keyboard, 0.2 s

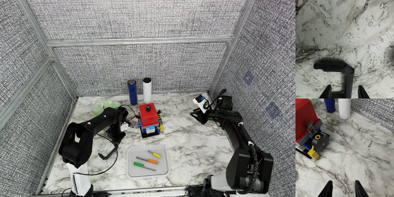R 265 670 509, -56 59 59, 73 1 68, 29. L -198 825 411, -10 99 -11, 81 2 -59, 34. Camera 885, 0 73 68, 100 1 0

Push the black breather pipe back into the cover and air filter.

R> r1 L> a1 f1 s5 k1
